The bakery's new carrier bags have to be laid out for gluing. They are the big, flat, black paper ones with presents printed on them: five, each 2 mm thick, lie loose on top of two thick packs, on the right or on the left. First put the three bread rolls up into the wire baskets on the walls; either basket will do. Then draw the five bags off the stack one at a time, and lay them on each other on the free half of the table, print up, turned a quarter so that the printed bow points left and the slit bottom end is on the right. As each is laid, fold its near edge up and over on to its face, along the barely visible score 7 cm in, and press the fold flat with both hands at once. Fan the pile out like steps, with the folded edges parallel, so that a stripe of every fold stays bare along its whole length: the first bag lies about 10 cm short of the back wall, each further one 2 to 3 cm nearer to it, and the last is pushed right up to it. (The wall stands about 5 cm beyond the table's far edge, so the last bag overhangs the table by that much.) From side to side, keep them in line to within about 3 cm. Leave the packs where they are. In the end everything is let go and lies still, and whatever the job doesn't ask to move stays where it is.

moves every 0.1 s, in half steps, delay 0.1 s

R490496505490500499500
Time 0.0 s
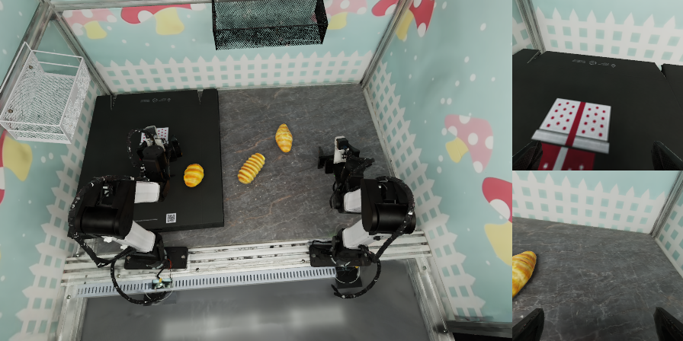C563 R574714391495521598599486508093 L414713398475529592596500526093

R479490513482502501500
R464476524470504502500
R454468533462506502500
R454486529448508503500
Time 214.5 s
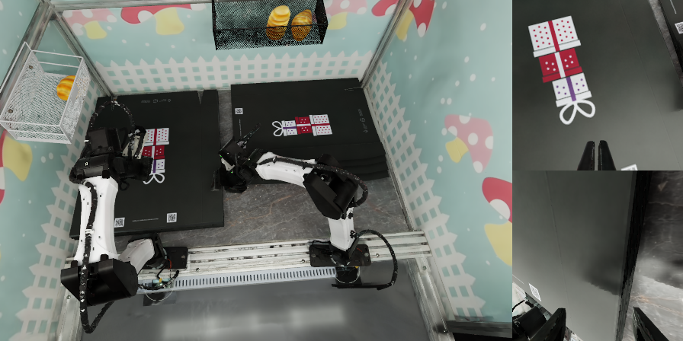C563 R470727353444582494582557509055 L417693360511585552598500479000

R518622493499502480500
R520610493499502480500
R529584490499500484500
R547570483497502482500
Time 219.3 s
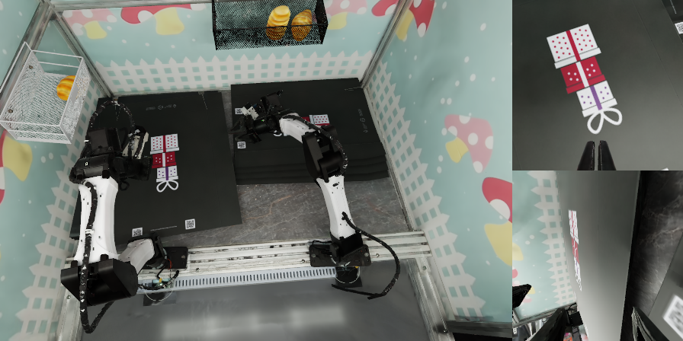C563 R480722407409539489539592507055 L417693360511585552598500479000

R498546494488498499500
R501546492488498499500
R501546492488498499500
R501546492488500499500
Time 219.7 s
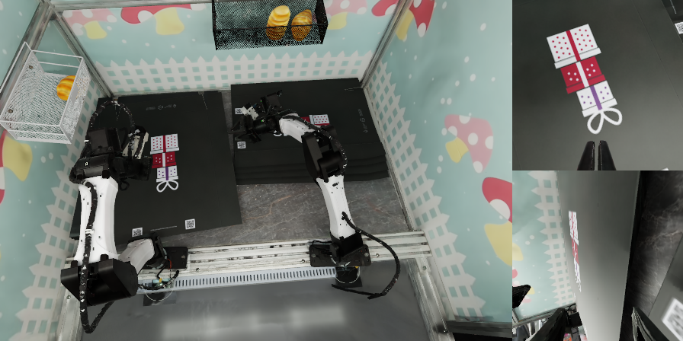C563 R480723408409539489538592508055 L417693360511585552598500479000

R501542492490500499500
R500526494492500499500
R500512494
R500504496
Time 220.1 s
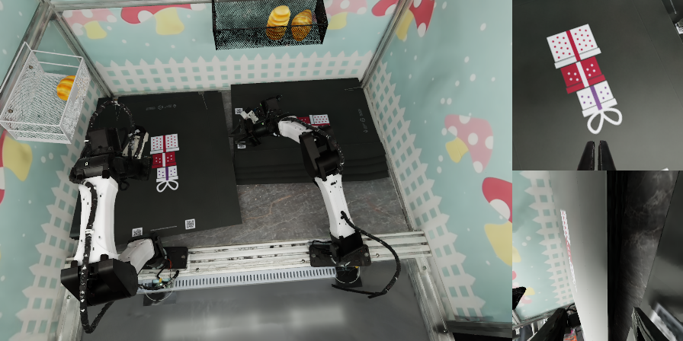C563 R480728407409539488539592504055 L417693360511585552598500479000

hold
hold
hold
hold
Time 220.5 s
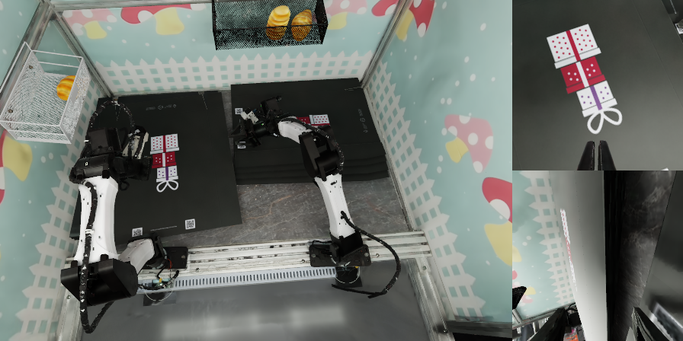C563 R480728407409539487539592503055 L417693360511585552598500479000

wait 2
R488500501500496500500
R476500502500490500500
R466500500500490500500
R464498494502492500500
R469498486
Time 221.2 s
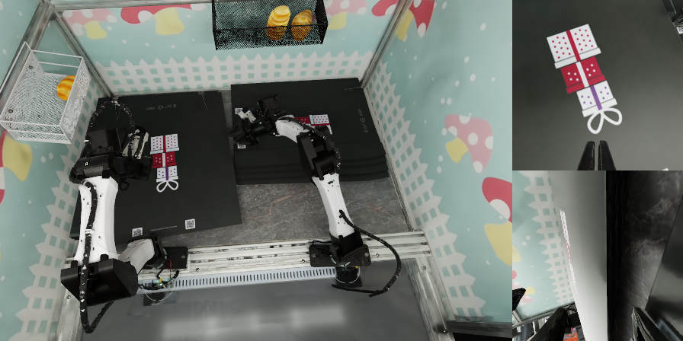C563 R477729408409539485538592504055 L417693360511585552598500479000

R478494493
R482496501
R482496505
R478496507
